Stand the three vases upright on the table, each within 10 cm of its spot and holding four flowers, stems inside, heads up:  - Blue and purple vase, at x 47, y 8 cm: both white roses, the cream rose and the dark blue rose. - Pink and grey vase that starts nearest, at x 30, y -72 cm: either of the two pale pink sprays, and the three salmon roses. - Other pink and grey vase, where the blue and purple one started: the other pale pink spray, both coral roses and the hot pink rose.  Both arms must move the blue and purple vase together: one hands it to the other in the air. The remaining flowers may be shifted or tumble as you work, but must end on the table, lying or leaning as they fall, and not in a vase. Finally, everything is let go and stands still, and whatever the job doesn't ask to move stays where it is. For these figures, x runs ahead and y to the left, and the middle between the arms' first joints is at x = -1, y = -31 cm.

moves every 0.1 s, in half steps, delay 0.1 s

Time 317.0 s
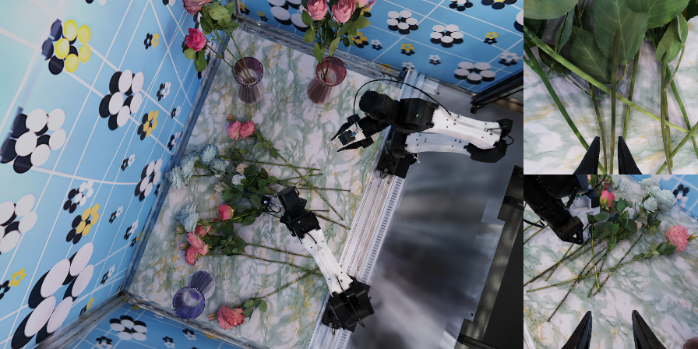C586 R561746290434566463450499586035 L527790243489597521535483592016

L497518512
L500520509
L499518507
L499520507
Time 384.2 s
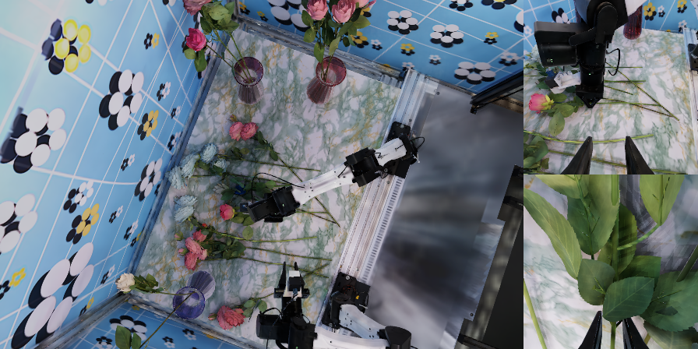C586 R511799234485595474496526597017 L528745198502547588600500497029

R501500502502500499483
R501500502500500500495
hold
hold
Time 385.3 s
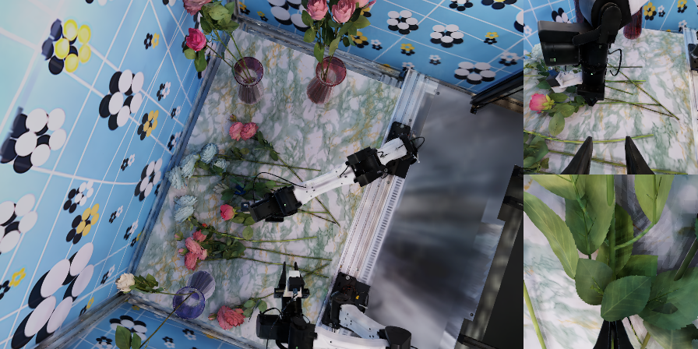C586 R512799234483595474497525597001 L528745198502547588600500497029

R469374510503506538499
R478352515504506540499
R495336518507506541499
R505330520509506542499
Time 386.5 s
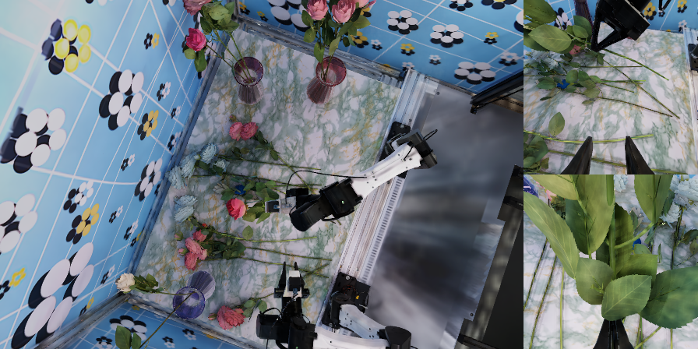C586 R519754243442581495494502600001 L528745198502547588600500497029

R494454516502502519499
R494458512501502515499
R495452507498502514499
R494446505496502515499
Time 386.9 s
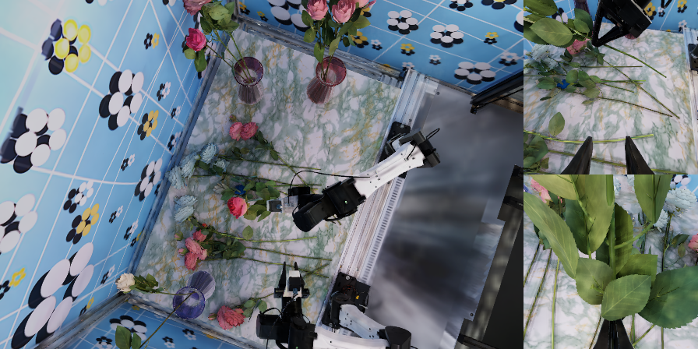C586 R519752245439579499495497600001 L528745198502547588600500497029

R495448504494500516499
R494454501495500513499
R494468501495500509499
R495492498
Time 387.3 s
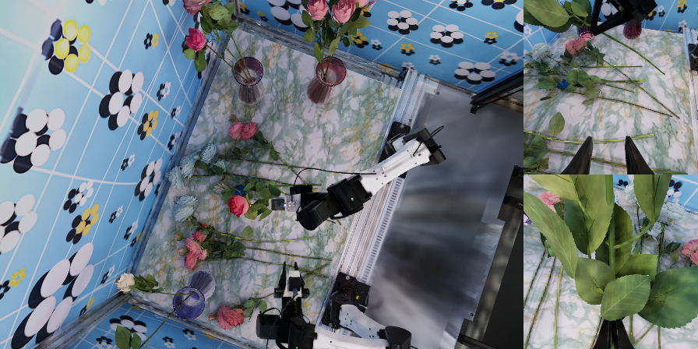C586 R519746246434575499495498600002 L528745198502547588600500497029

R496508497
R499512498
R499512498
R499512498
R499510498
R499510498
R499510498
R499510498
R499510498
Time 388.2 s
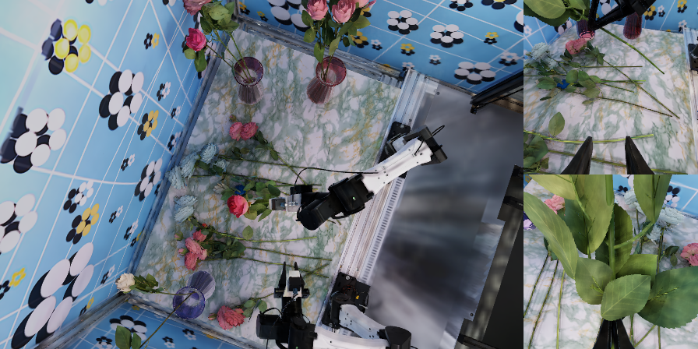C586 R518744246433574498496498600002 L528745198502547588600500497029

R501508497
R501504497
hold
hold
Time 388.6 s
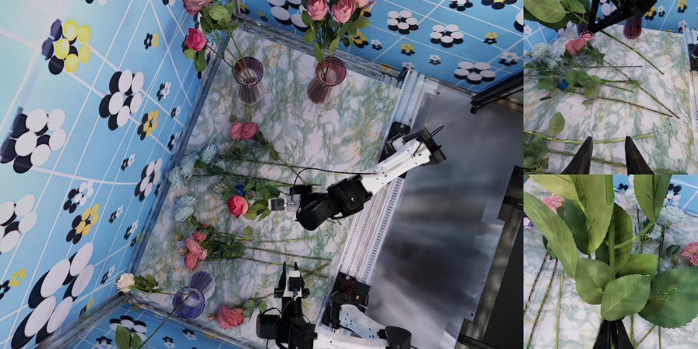C586 R518746245433574498495498600002 L528745198502547588600500497029

hold
R496480520502504508499
R490460538503506516499
R482428569507510528499
R476396598508514539499
R476370616510518548499
R475358619510518553499
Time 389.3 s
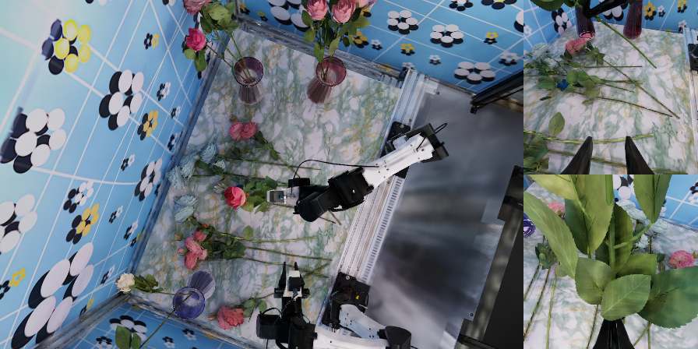C586 R515739254427568502499496600002 L528745198502547588600500497029

R475362614513516554499
R474370611514516551499
R474374611513516549499
R475372610514516551499
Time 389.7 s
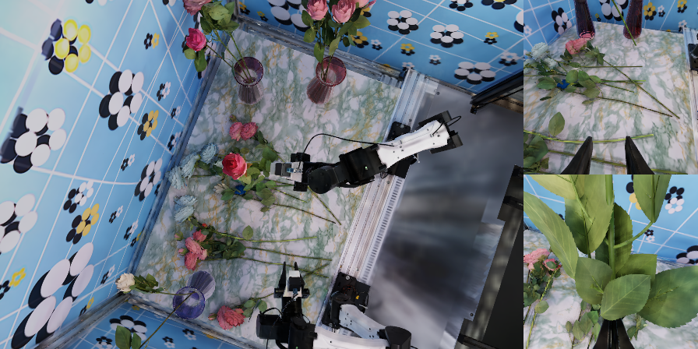C586 R510722269415551510508493599002 L528745198502547588600500497029

R477366609512516552499
R481362607513516554499
R484356604513514554499
R485350601512512556499
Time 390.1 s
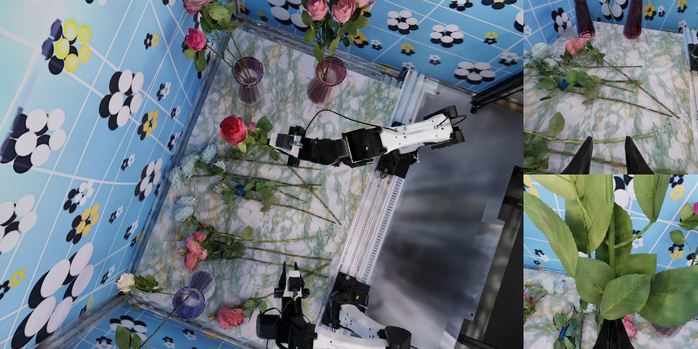C586 R504706289407530523521490597002 L528745198502547588600500497029

R485340598512512556499
R493370563509506547499
R489378561508506545499
R484412559508504534499
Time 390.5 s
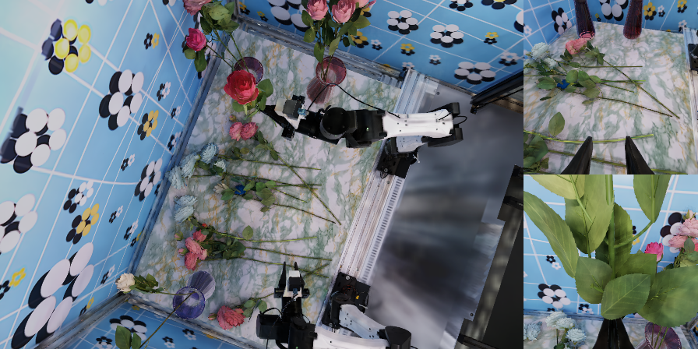C586 R501687306406507532532491594002 L528745198502547588600500497029

R479424566508502530499
R482432573507504528499
R484446572506500522499
R483456570504496518499
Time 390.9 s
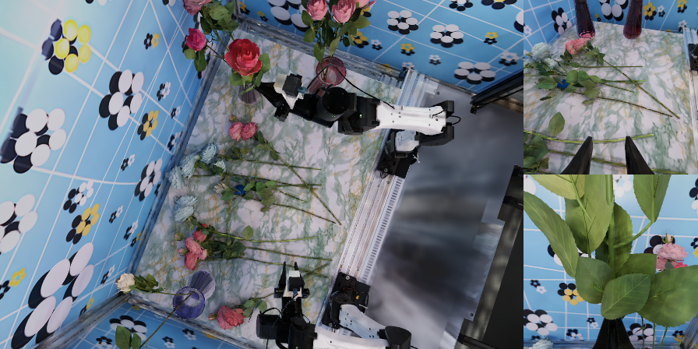C586 R497678318407496536536493593002 L528745198502547588600500497029

R483466570504496513499
R482476573503494510499
R479484570502494508499
R481488562501492506499
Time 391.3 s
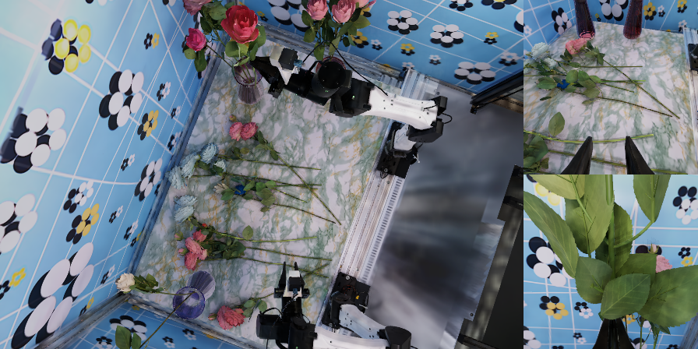C586 R494675332408491538538493592002 L528745198502547588600500497029

R483498553500492504499
R485504538500492504499
R488506530500492504499
R492502524498494505499
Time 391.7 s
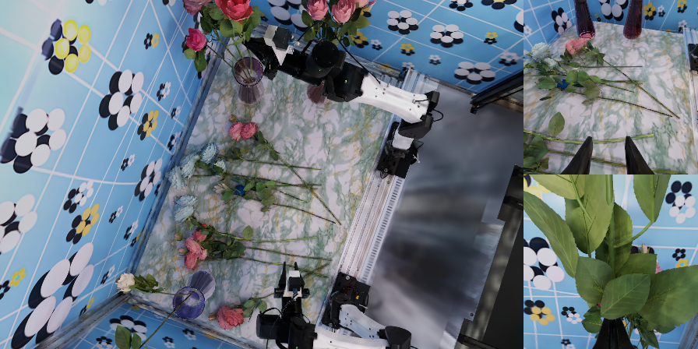C586 R491677342407491537537492592002 L528745198502547588600500497029

R495494518499496507499
R498486514500496509499
R499484512501496511499
R500486513501496511499
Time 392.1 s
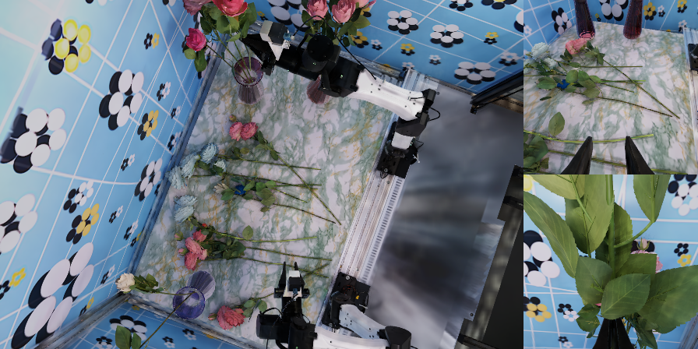C586 R490680345407493535536492593002 L528745198502547588600500497029

R499490516500498509499
R497494517499498507499
R498496514499498507499
R498494510499498507499
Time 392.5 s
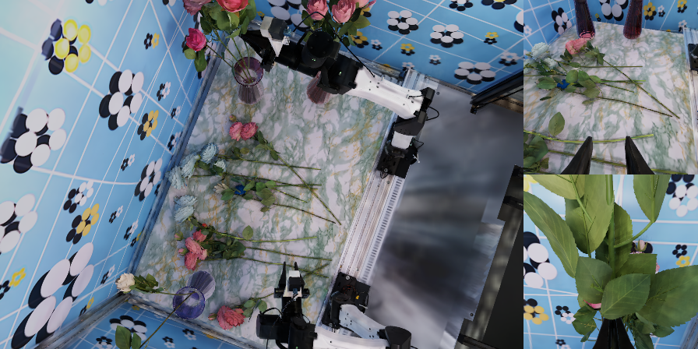C586 R489680348407492535536492593002 L528745198502547588600500497029

R502486504499498507499
R503486501499498507499
R503486501499498507499
R503486501499500507499
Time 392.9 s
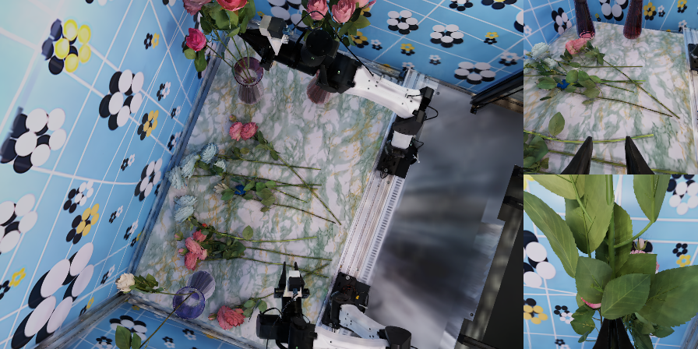C586 R489680348407492535535493593002 L528745198502547588600500497029

R503488501501500506499
R501492502
R501496502
hold
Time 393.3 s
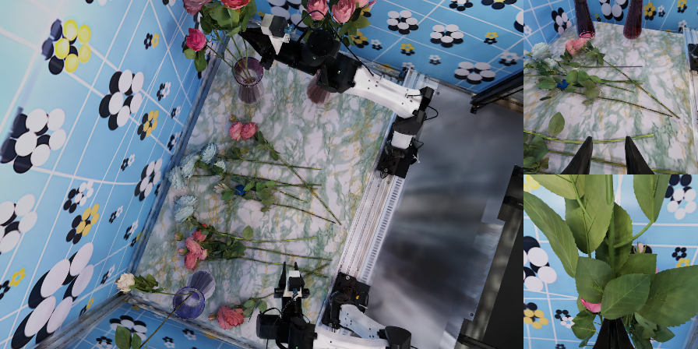C586 R489679348407489534535493593002 L528745198502547588600500497029

hold
R500504500
R500504500
R500504500
R500506500
R500506500
R500504500
R500504500
R502518499
R503530496
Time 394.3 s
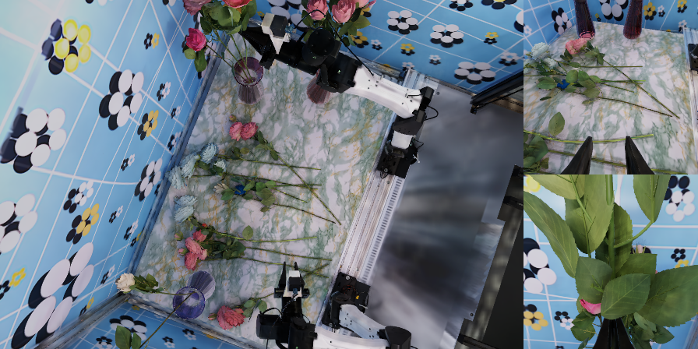C586 R489678348407488535535494593002 L528745198502547588600500497029

R505550496
R513540489503500501499
R515528486505500506499
R514514484507500510499
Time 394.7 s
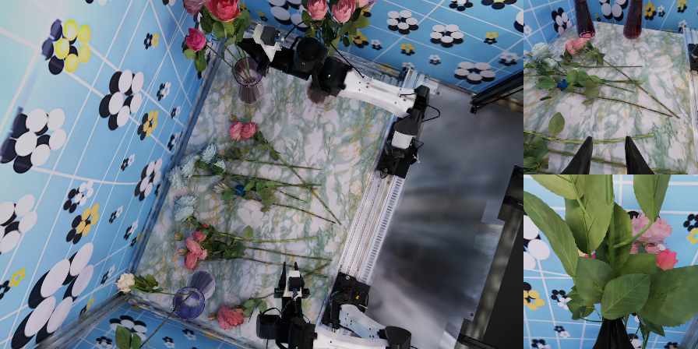C586 R487694349406497535535494593002 L528745198502547588600500497029

R514486484509500514499
R512494488510500511499
R509504487511500508499
R509504487510500506499
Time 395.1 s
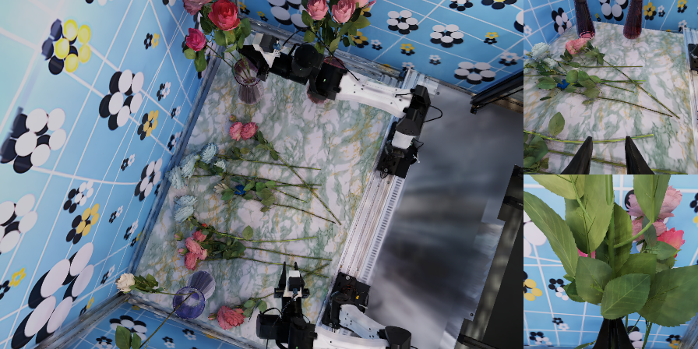C586 R487705349406499535535493594002 L528745198502547588600500497029

R507516488511500504499
R506522488511500504499
R504518489510500502499
R502530490509500500499
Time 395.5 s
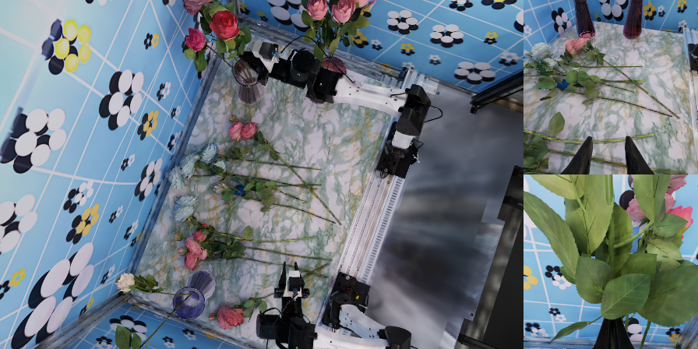C586 R487714349406501535535491593002 L528745198502547588600500497029

R498536492511500499499
R498538492510500497499
R496554495509500496499
R492558497508500494499
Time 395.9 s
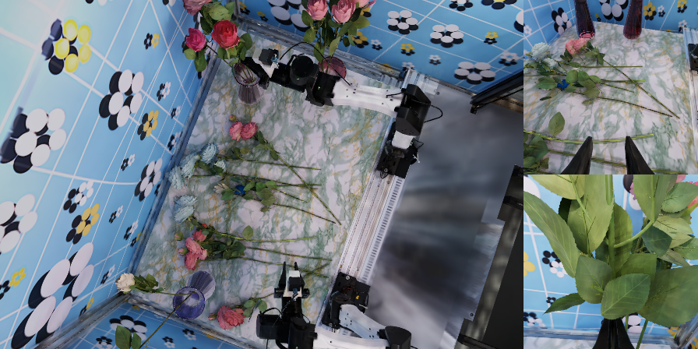C586 R487721349406503535534488593002 L528745198502547588600500497029

R490560498508500494499
R490558498508500494499
R492546497507500497499
R494536496506500499499
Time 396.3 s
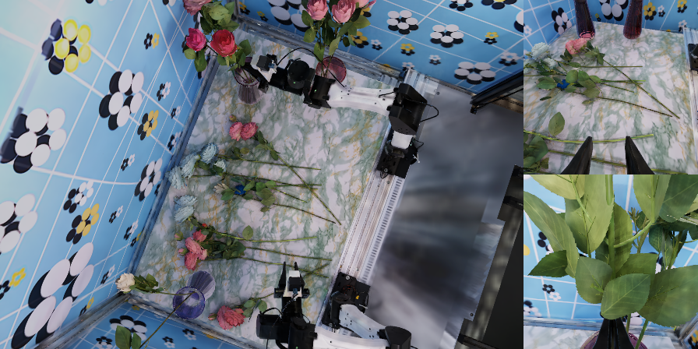C586 R487731350406506535534485593002 L528745198502547588600500497029

R494522496
R494520496
R496518495
R496522495
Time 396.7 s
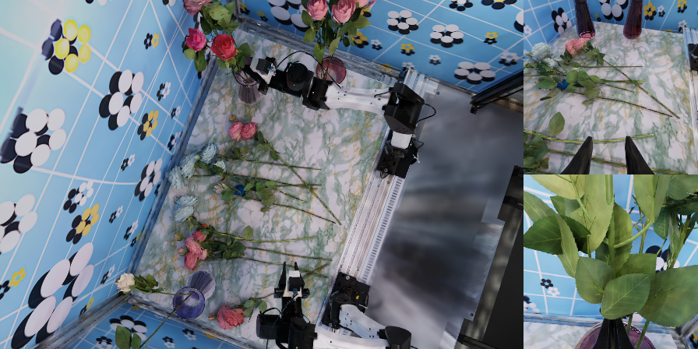C586 R487735350406506535534485593002 L528745198502547588600500497029

R496524495
R496524495
R496522495
R496520495
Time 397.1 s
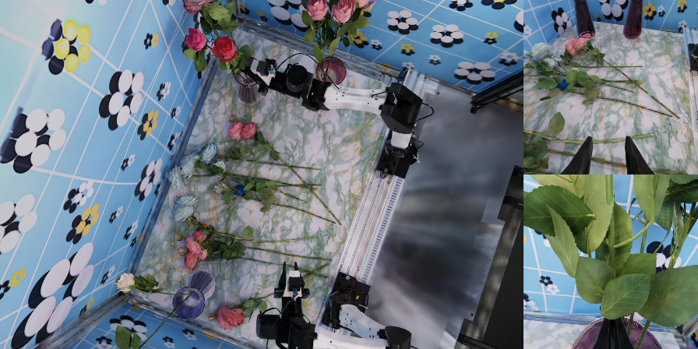C586 R487739350406506535534485593002 L528745198502547588600500497029

R496512495
R496508495
R496506495504500498535
R496506495504500498535
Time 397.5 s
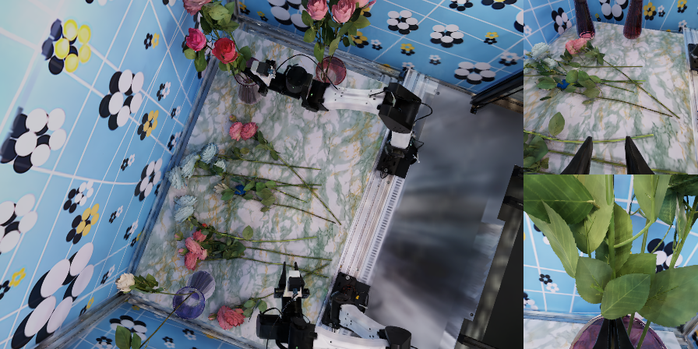C586 R487740350406506535534485593007 L528745198502547588600500497029

R496506497504500498524
R496506495
R497506495
R498504496
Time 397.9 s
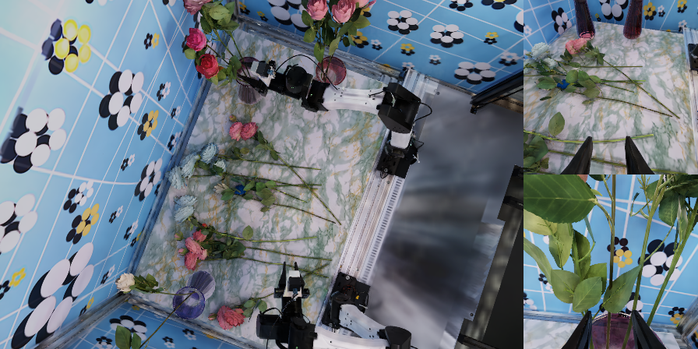C586 R486740349406505535533483593036 L528745198502547588600500497029

hold
hold
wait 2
R518498496 L500504509494494496500
R537494489 L498508519489486492500
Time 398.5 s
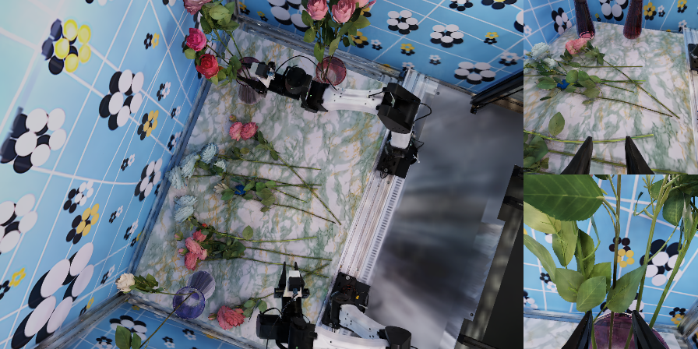C586 R486741349406506534533483593036 L528745198502547588600500498029

R563484478 L494514529483474488500
R580474472 L483518535480464485500
R566466477 L475516526483466488500
R563454469499500503500 L464516526483460488500
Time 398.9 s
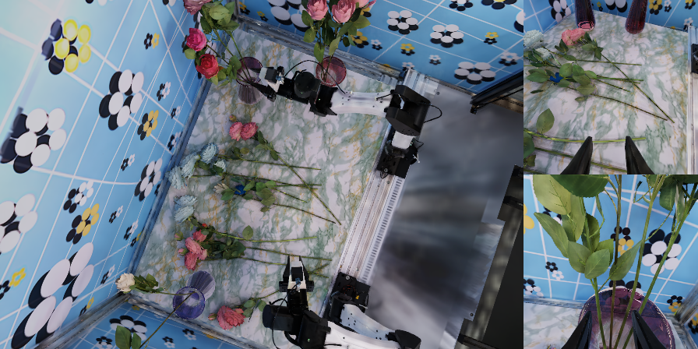C586 R495743346406509534532483593036 L531747203500554584600493504029

R564456458497498499500 L462516527480458487500
R561466457 L467514527482462491500
R555472444491498491500 L466510526483460493500
R552480437488498484500 L463510525484460494500
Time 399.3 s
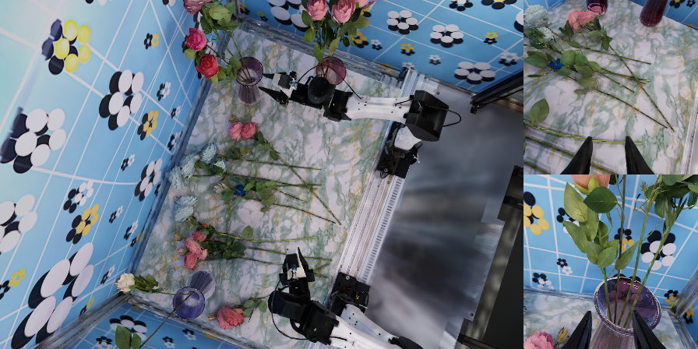C586 R503739339406509532530483594036 L530750208494562578597486518029

R555494426482498477500 L467510527483460493500
R558500423479498475500 L465508528484458494500
R559508425477498471500 L460506528484458494500
R558518427476500469500 L457502530485458496500
